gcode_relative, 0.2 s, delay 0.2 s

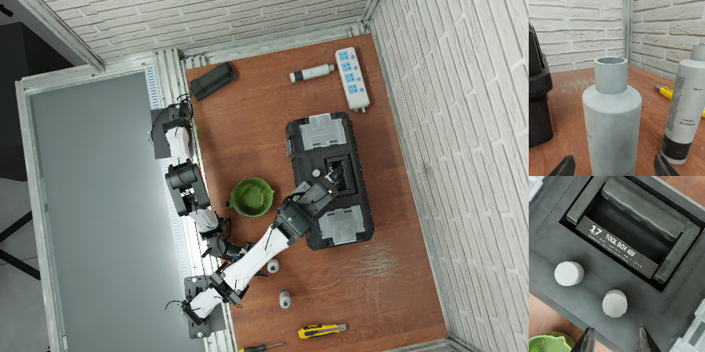R 415 10 228, 37 29 -88, 60 -80 0, 33. L 247 -187 83, 91 -42 1, -42 -91 0, 60. Camera 260 -65 1332, 1 13 -99, 99 -12 -1

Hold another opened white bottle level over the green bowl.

T1 G91 G1 X0.0 Y0.0 Z0.0 A0.0 B0.0 C0.0 S33.4
T2 G91 G1 X4.9 Y-1.9 Z-3.1 A0.0 B0.0 C0.0 S59.8
